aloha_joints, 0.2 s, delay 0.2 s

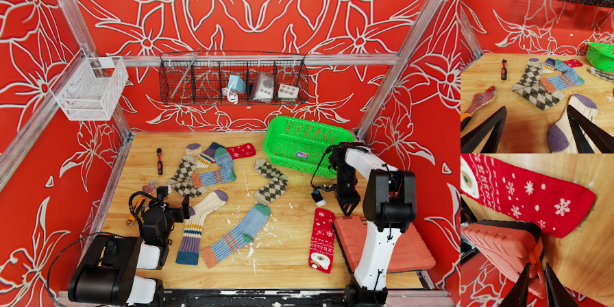R joints -1 120 91 -87 12 -87, 290 -349 61, -43 -18 -88, 90 -10 -42, 21. L joints -4 81 5 61 2 -3, 331 275 90, 96 -10 -25, -9 -99 7, 92. Camera -133 65 875, 65 1 -76, 0 -100 -1
[-0.063, 1.411, 0.088, 1.071, 0.036, -0.050, 1.00, -0.024, 2.091, 1.591, -1.521, 0.207, -1.511, 0.23]

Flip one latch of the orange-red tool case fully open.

[-0.063, 1.411, 0.088, 1.071, 0.036, -0.050, 1.00, -0.027, 2.112, 1.567, -1.466, 0.202, -1.519, 0.22]
